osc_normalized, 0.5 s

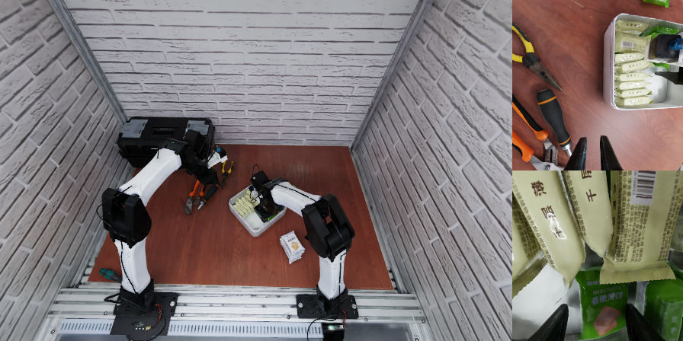R 336 -113 30, 16 1 -99, 61 -79 9, 53. L 408 104 156, 12 -43 -89, -74 -64 21, 16. Camera -114 -57 900, 61 0 -79, 1 -100 1

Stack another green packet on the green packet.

[0.004, -0.005, 0.001, 0.004, 0.006, -0.005, -0.20, 0.000, 0.000, 0.000, 0.000, 0.000, 0.000, 0.67]
